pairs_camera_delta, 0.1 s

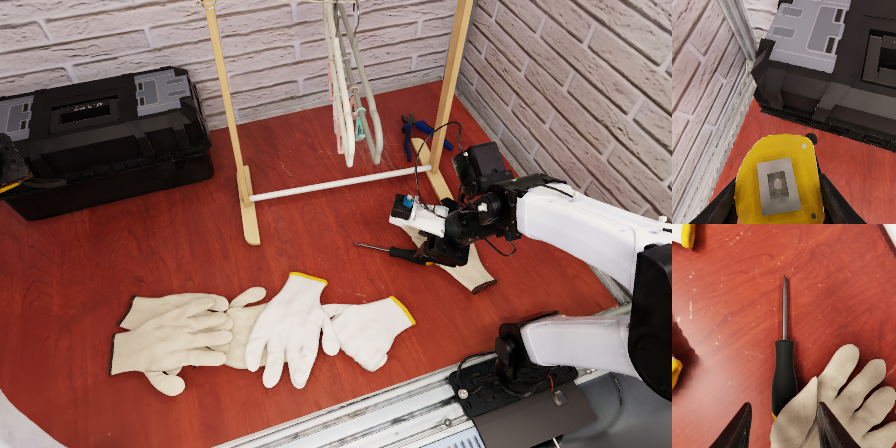R 158 37 776, -44 30 85, 27 -86 44, 46. L -530 -78 664, -46 0 89, 79 -45 41, 53. Camera 721, 0 -59 -81

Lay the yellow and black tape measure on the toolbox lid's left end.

R: position x=-3 y=-5 z=-7 rotation rx=+0.5 ry=-1.8 rz=+0.2 grip=+1 | L: position x=-43 y=-82 z=+26 rotation rx=+10.9 ry=+0.7 rz=+6.8 grip=-41
